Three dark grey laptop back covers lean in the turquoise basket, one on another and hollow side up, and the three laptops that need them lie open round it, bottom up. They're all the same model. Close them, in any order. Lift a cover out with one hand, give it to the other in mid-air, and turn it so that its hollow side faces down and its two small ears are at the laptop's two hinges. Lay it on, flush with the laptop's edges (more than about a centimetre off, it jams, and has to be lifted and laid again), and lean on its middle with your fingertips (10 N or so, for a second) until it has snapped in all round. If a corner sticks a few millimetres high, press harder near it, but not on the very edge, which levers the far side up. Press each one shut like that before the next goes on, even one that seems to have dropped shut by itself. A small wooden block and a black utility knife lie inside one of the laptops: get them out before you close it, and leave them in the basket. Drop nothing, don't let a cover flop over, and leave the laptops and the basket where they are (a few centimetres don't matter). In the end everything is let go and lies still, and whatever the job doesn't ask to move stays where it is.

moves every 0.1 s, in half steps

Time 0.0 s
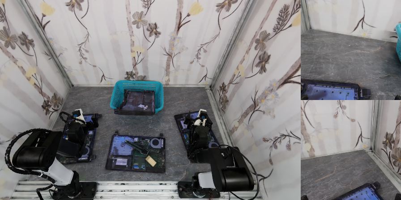C550 R571679376523507597597503477095 L405693379487522597598490515096

L504500507497500499500
L506500512496502500500
L511494526491502500500
L513486534490502498500
L523476545483504497490
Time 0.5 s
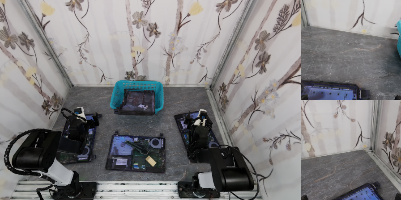C550 R571679376523507597597503477095 L406693383488527596598490515094

L529472548477506498490
L533468548470506497489
L534472541463504498494
L533476530456504498490
L533476521453504499492
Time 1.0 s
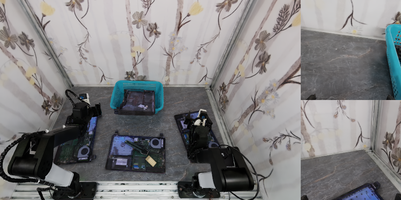C550 R571679376523507597597503477095 L413683395494540591599491511077

L536476513450504498488
L541476506448504499492
L553486498444506499488
L559500493439506499491
L570510483434506502487
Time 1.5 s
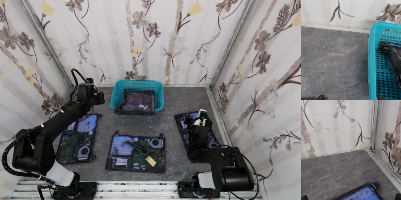C550 R571679376523507597597503477095 L424671402499561579599492508058

L578510472434506502491
L587508463435506504487
L588508453434506507491
L586522445433506509486
L584534435434506511490
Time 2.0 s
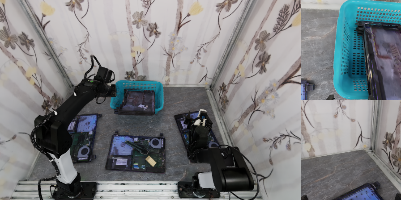C550 R571679376523507597597503477095 L446666402504582557600494502037

L565548429437502512490
L549550428444502513494
L526544435454498512494
L512534444463498512500
L501522457475498508500
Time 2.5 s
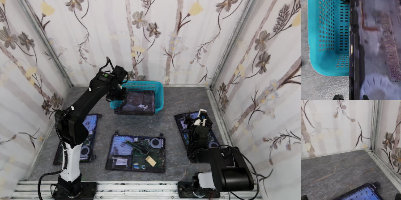C550 R571679376523507597597503477095 L456672395501593536600499499027

L495514469483498506500
L494512474487498505500
L495508480489498505500
L496508484491498505500
L497508486493498504500
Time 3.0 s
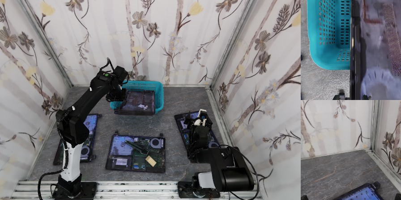C550 R571679376523507597597503477095 L456672393500595532600500500027

L496508488493498504500
L498508492
L498506496
hold
hold
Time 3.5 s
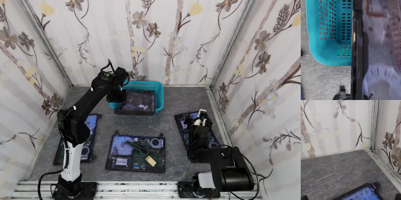C550 R571679376523507597597503477095 L456674392498596528600501501027

L499496503
L499496503
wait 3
L498508501
L499516503
L500534504502500499500
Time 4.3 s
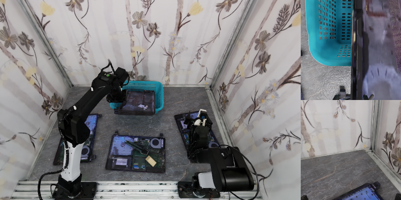C550 R571679376523507597597503477095 L456676391498596528600502501027

L499544507504500496500
L499536507506500495500
L502510508512498492500
L504496503513500491500
L501504493508500494500
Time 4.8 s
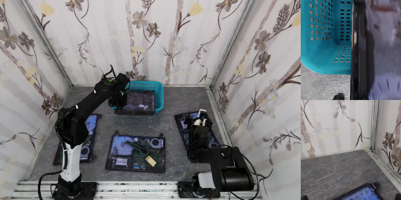C550 R571679376523507597597503477095 L456684392498596529600501501027

L499504494504500496500
L499504494
L498504492499500498492
L498502492499500498492
L497502490499500498495
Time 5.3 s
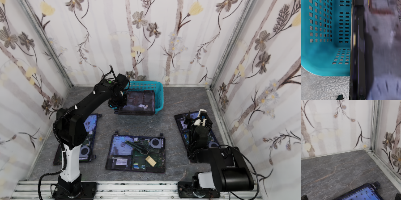C550 R571679376523507597597503477095 L456684392499595531600500501019

L497502490
L496502488
L496502488
L497502490496500500481
L497502490496500500481
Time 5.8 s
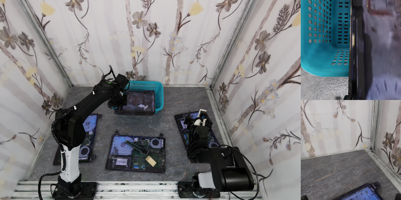C550 R571679376523507597597503477095 L456684392500595532600499501004

L495502489495500503495
L495502491
L496502493
L496502493
L498500496
L500500496
L500500496
L500498496
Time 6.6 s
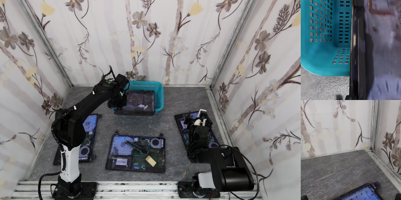C550 R571679376523507597597503477095 L456684392500595531600500502002

L500490496
L500480496
L501460493
L503446492
L506448495
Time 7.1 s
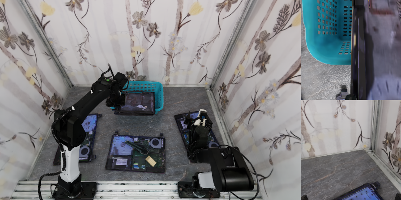C550 R571679376523507597597503477095 L454679388497596526600502501002

L511454504506500495498
L514468515510500493498
L518478522512500492498
L519482529514500493498
L519484529514500493498
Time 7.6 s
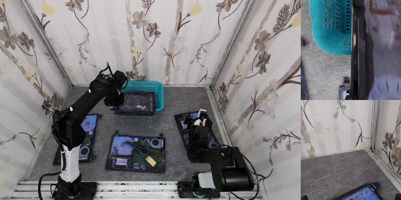C550 R571679376523507597597503477095 L453676385497597524600503501002

L520484530514500493498
L520484530514500493498
L520486530514500493498
L517490529514500493498
L514492527512498494498
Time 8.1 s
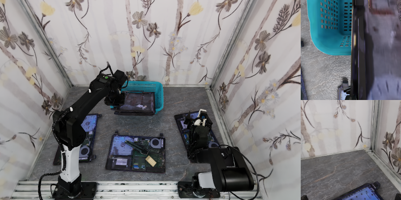C550 R571679376523507597597503477095 L454675386498597525600502501002

L511492526512498494498
L508494521509498495498
L505496513505500497498
L501498506
hold
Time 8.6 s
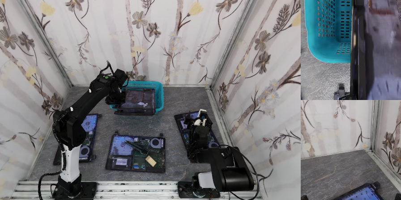C550 R571679376523507597597503477095 L456675389500596529600500501002

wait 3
R498498505499498503500 L499490494502500499498
R495496512496496504500 L502484490503500496498
R489490519493492508500 L508464476509500491498
R487482527493488513500 L513444464515500486498
R481470534488484522500 L535422458524502477498
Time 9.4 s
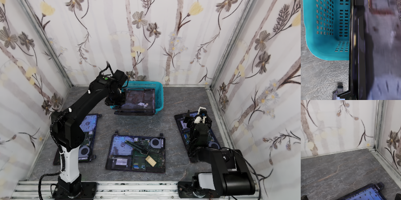C550 R570678379519511598598505480095 L457673387502595531600497501002

R478472536482480527500 L557402462536506468498
R472468534474476533500 L575396462542510463498
R469470527467472537500 L584400457545512461498
R463474516461470538500 L580408459544510462498
R459476507457470540500 L576412464544510462498
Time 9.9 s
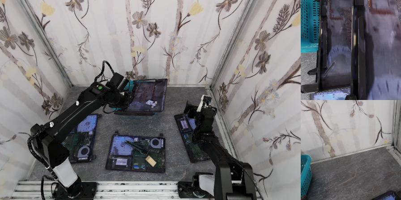C550 R566666386503522597597521492095 L471659376522585549598480491002

R453478497455470539495 L562418476540506464498
R454474490453470540495 L550424484536504468498
R452468481454470541492 L533436494529500474498
R452464477454470541494 L522446500525498478498
R452468473454470541492 L509458504520496486498
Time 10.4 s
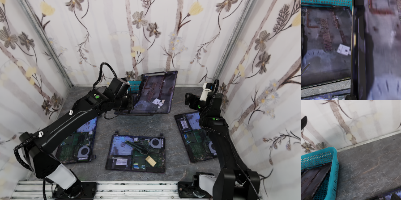C550 R559653387481539590591541502085 L479652372534575557594469483002

R453474470451470541495 L503462505517496489498
R453472465449472541492 L501464506515498490498
R453464461450472543494 L500466504515498490498
R451460457453472544492 L500466504513498491498
R450460454453472544495 L499466503513498491498
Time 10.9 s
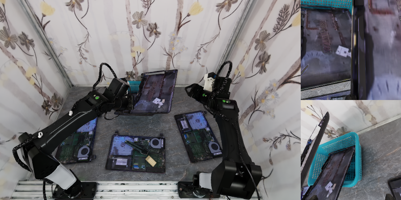C550 R553641385458551575580560503073 L479651372535573559593468483002

R445462454453472544492 L500466504512498492498
R441460454451472545495 L500476504511498495498
R438464453453472544493 L502490504
R436466454452472542495
R439476455458474537495 L503508501
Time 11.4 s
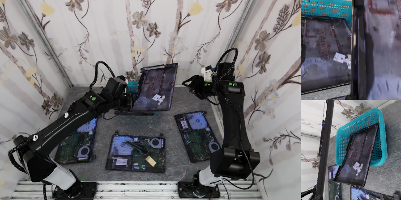C550 R545631383437554557565576499062 L479647373537568563592466482002

R445480458463478532500 L500506500
R452488459467482528500 L500506500
R457486464473484523500 L500506500
R467490470480488517500 L500506500
R476494474484490513500 L500506500
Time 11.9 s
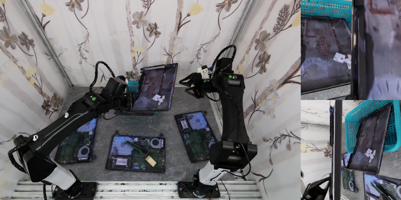C550 R540628380429553546557582494061 L479647373537568564592466482002

R482498478488492511500 L500506500
R484498481489492510500 L500506500
R485498483491494509500 L500506500
R486496485493494508500 L500506500
R487496487495494507500 L500506500
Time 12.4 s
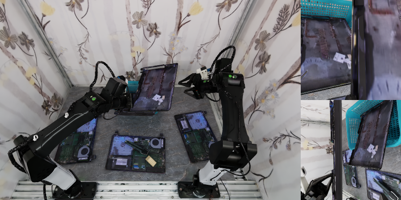C550 R539628378426552543555583492061 L479647373537568563592466482002

R491496491496496504500 L500504500
R493498495 L500504500
R497500499 L500504500
L500504500
hold
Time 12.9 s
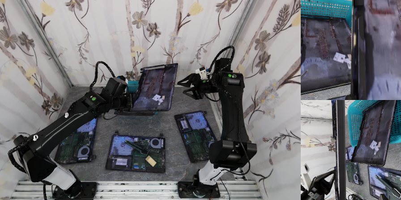C550 R537627377425552540553584491061 L479647373537568563592466482002

hold
R495500503501500502500
R487500505499500503500
R472506512
R465512520
R461522529
R464526534
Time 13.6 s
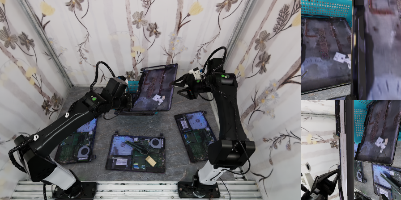C550 R530629378422551536551586490061 L479647373537568563593466482002

R476520532504508498500
R483516533505508497484
R489514532505510497484
R489514530506508495492
R489516528504508496500
